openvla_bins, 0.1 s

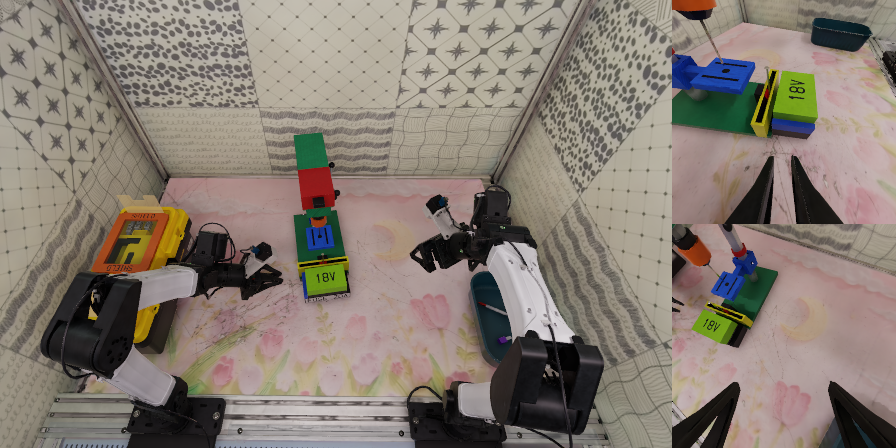R 222 56 820, -41 9 91, 84 -35 42, 93. L -153 139 895, 83 13 54, 28 74 -61, 19. Camera 883, 0 -60 -80

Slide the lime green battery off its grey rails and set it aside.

122 132 134 131 118 119 255 136 129 131 128 130 129 44
